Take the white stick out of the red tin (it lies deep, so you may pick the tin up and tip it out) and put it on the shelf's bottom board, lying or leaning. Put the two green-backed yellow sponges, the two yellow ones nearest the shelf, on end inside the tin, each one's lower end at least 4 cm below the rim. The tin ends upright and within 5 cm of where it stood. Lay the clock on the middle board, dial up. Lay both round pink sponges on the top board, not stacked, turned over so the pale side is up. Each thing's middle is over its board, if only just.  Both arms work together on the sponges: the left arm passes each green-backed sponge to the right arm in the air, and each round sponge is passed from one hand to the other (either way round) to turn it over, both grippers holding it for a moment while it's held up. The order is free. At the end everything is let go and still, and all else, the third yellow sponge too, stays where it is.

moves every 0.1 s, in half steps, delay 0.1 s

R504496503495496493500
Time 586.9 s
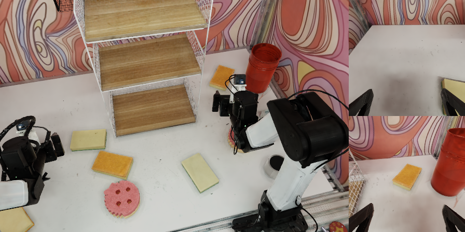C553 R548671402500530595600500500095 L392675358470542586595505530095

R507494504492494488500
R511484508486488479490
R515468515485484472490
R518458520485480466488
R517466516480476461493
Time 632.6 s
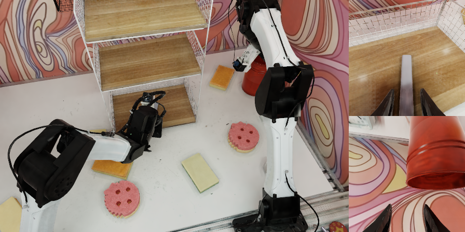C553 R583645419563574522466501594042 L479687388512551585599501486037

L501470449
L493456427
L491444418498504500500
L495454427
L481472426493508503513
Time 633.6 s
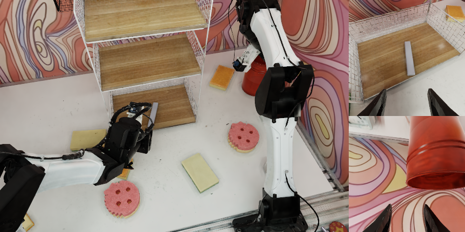C553 R583645419563574522466501594043 L471675367519553582597502475062

L459514444485536513516
L459516440483544513516
L466520446483538511509
L460518449483542513511
L459520451481550514510
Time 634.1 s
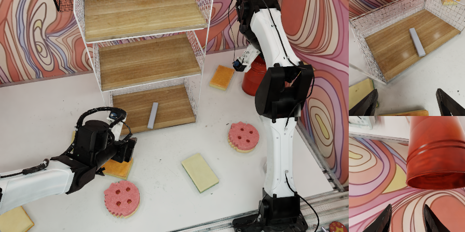C553 R583645419563574522466501594043 L459674359528559576592507460085

L441526451478556518508
L433526457475558519500
L441528461474564519500
L447518468476566517500
L454516478477568513500
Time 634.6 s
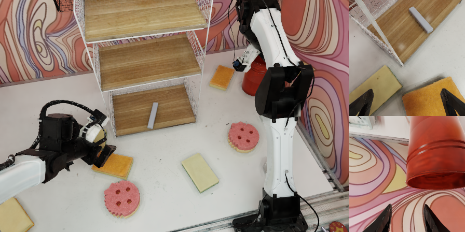C553 R583645419563574522466501594043 L443675356536569563580512442095

L458526477473568513500
L468532479469568512500
L473530482469568510500
L479526485470566508500
L479524485468562506500
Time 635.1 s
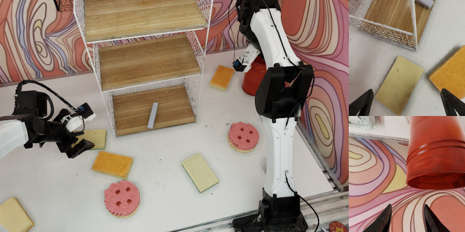C553 R583645419563574522466501594043 L428676362543579543555515418095

L495522474473548501500
L498520469472542498500
L501518467472538496500
L496516479472534496500
L499514477477526495500
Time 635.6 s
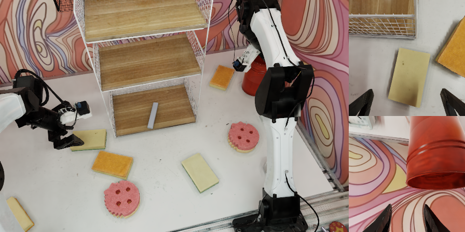C553 R582645419563574522466501594043 L421678367545586523527511404095

L500514469477522495500
L503514468477520495500
L499516475476518497500
L497516477476516497500
L500516471476512497500
